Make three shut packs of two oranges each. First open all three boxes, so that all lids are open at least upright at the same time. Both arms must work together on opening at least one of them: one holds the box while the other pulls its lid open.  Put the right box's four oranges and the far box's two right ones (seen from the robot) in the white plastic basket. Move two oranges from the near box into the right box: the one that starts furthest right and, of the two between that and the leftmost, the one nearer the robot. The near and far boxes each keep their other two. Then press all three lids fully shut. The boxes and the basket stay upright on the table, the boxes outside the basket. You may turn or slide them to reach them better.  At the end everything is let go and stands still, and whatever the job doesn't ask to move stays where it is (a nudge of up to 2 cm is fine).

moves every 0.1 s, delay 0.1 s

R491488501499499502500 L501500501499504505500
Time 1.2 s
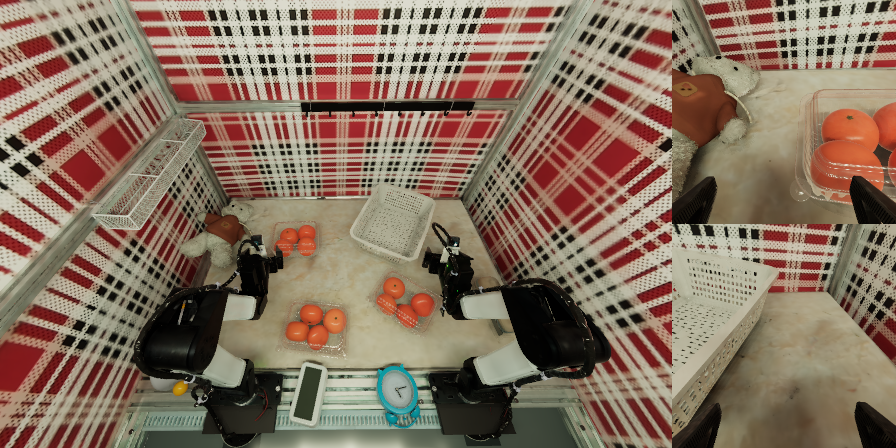C551 R595676366523532592597492479095 L434675366481531593598510516095

R483475502498497504500 L502499503497508509500
R479467504498497505500 L502499503497510511500
R476460506499497507500 L503498504496512513500
R476468504495497507500 L506495505497513515500
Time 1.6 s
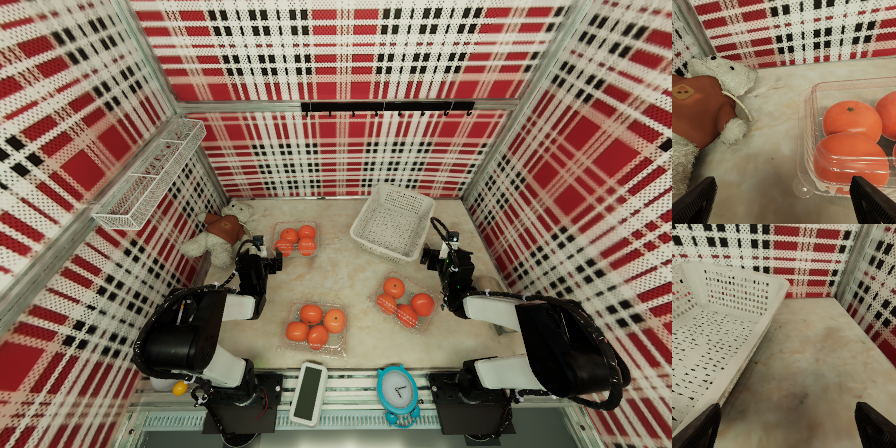C551 R590668367518532593598494483095 L433677366484534593598517511095

R478477501492498506500 L507492506498513514500
R477476500492498507500 L507490506498514515500
R475474500492498507500 L506488506498514515500
R477475500493498507500 L505488505498514514500
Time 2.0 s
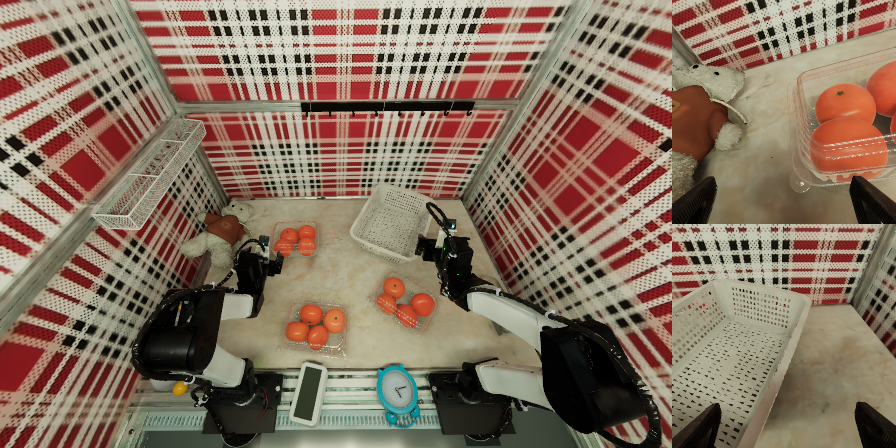C551 R582658368511537592599500488095 L435678367490538592595530498095

R475472501493498508500 L506489505497514514500
R474472501493498509500 L506492504496515515500
R474473501494497508500 L507492504496514514500
R471473501494497509500 L506493503496515514500
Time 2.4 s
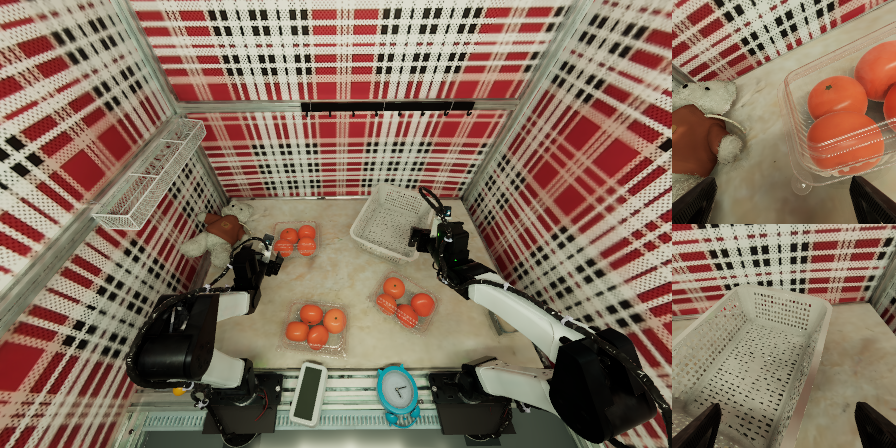C551 R573649370505542590599506492095 L436677367497542591590542484095

R468476501492496510500 L506492502495515514500
R468479502492496510500 L505492502495514513500
R465483504491495511500 L506492503495515513500
R464488504490495511500 L506493502494515513500
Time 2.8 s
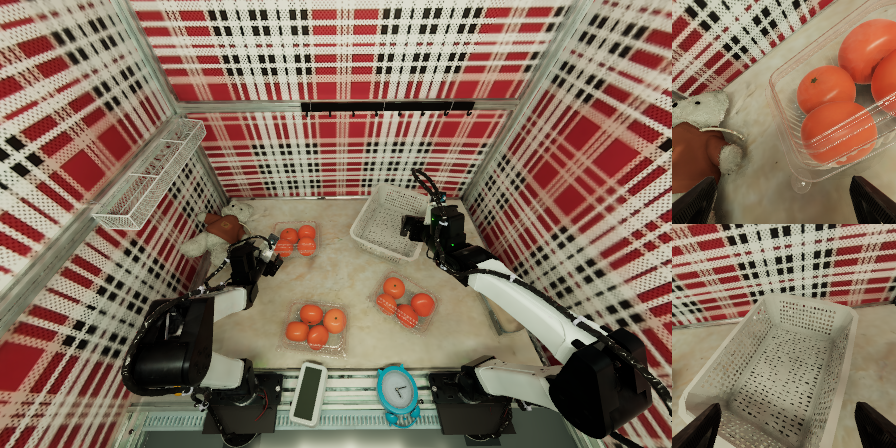C551 R564639372496546589599515496095 L437677368502548588581551470095

R464490504491495511500 L505494502494514511500
R461490504491495512500 L505493502493515511500
R459491504491495513500 L505493502493516511500
R461492505491495512500 L504493501493515510500
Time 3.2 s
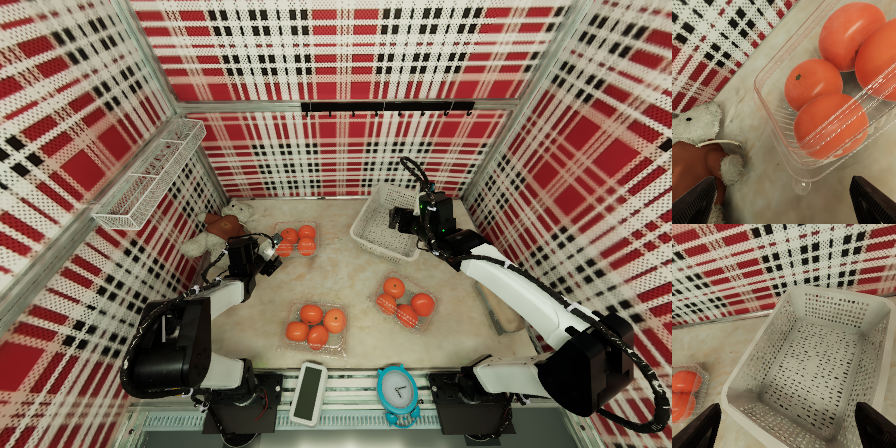C551 R552636374486552584597525501095 L438677369507555583570556456095

R459496505491495513500 L504494501493516510500
R457499506491495514500 L505496501491517511500
R460500505492495513500 L504496501492516509500
R458504505492495514500 L504499502491516509500
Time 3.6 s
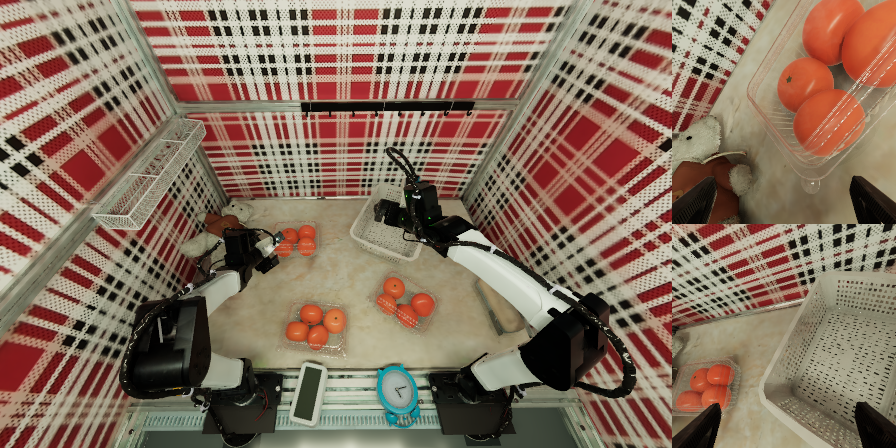C551 R540635376475556579593536504095 L438675370512561578557560444095

R457506505492495515500 L503504500489517509500
R459505506493496514500 L503505500488516508500
R457508506494496515500 L503503501489517508500
R456508507495496516500 L503502501488517508500
